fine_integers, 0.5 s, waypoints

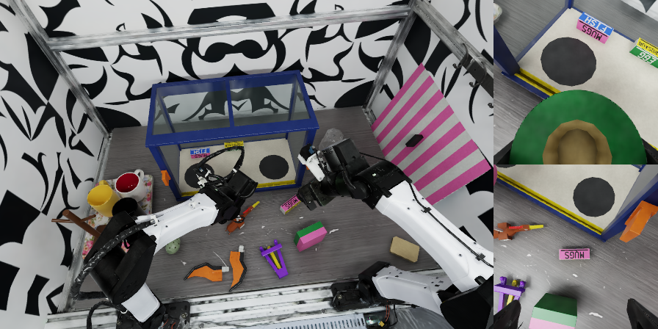R 259 -173 215, 44 28 -85, 52 -85 -1, 95. L 336 108 117, 69 25 -68, 48 -86 18, 86. Camera -93 30 889, 56 -4 -83, -10 -99 -3
25929,-17318,21454,-27767,-7846,-7765,9465,33575,10836,11708,-27246,-8268,-12351,8592

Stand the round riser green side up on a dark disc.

25630,-17740,21055,-28088,-7501,-7491,9517,45589,16634,9830,-27955,-3560,-11556,4492
